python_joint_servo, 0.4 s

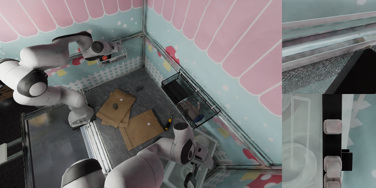R joints 1 -1 -5 -134 -55 126 51, 504 -438 291, 7 -67 -74, 41 -65 64, 14. L joints 40 -30 -12 -153 48 160 -33, 420 532 401, 40 61 -68, 88 -46 11, 42. Camera 232 -302 1087, 25 44 -86, 87 -49 0
right.servo_j([0.014, -0.026, -0.089, -2.333, -0.961, 2.195, 0.891])
right.gripper.move(0.014)
left.servo_j([0.699, -0.520, -0.209, -2.663, 0.836, 2.789, -0.574])
left.gripper.move(0.042)

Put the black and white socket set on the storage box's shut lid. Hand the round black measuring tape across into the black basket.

right.servo_j([0.008, 0.030, -0.095, -2.294, -0.981, 2.227, 0.918])
right.gripper.move(0.000)
left.servo_j([0.743, -0.622, -0.265, -2.717, 0.888, 2.837, -0.643])
left.gripper.move(0.038)
